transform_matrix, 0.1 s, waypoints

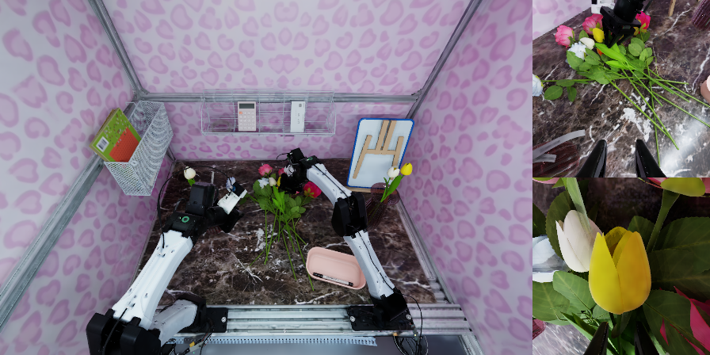R 499 -2 49, 9 49 -87, -5 -87 -49, 21. L 286 165 225, 52 -52 -68, -71 -71 0, 27. Camera -103 68 885, 63 0 -77, -1 -100 -1
right matrix: 0.995 -0.045 0.093 0.499 -0.085 -0.868 0.488 -0.002 0.059 -0.494 -0.868 0.049; gripper: 0.021
left matrix: 0.487 -0.705 0.516 0.286 -0.479 -0.709 -0.517 0.165 0.730 0.004 -0.683 0.225; gripper: 0.027

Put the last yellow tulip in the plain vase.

right matrix: 0.993 -0.036 0.115 0.501 -0.087 -0.872 0.482 0.002 0.083 -0.489 -0.868 0.047
left matrix: 0.482 -0.711 0.511 0.286 -0.479 -0.703 -0.525 0.165 0.733 0.008 -0.680 0.225
